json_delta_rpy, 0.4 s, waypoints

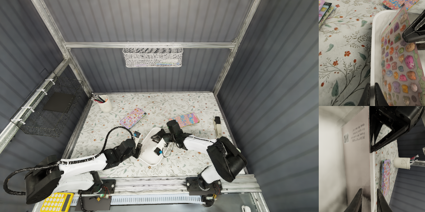R 245 -17 95, 20 83 -52, 32 44 83, 23. L 216 69 66, 61 -45 -65, -52 -85 10, 6. Camera -126 -47 876, 64 -1 -77, -2 -100 0

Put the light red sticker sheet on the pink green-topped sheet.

{"right": {"position": {"x": 0.5, "y": -7.4, "z": -15.7}, "rotation": {"roll": -15.7, "pitch": 6.3, "yaw": -3.0}, "grip": 0.26}, "left": {"position": {"x": 0.0, "y": -0.1, "z": 0.1}, "grip": 0.00}}
